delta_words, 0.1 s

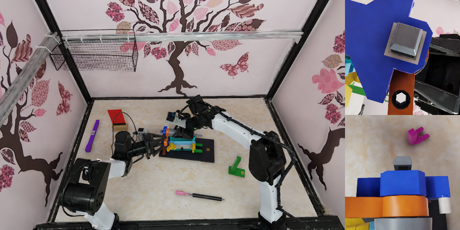R 13 752 515, -67 73 10, 13 -2 99, 33. L -44 737 459, 91 11 39, 1 -97 26, 38. Camera 894, 0 77 64, 100 0 0

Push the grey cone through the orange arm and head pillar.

R left 5 down 1 away 3 tipnear 1 ccw 1 tipleft 1 close 33 L right 0 close 1
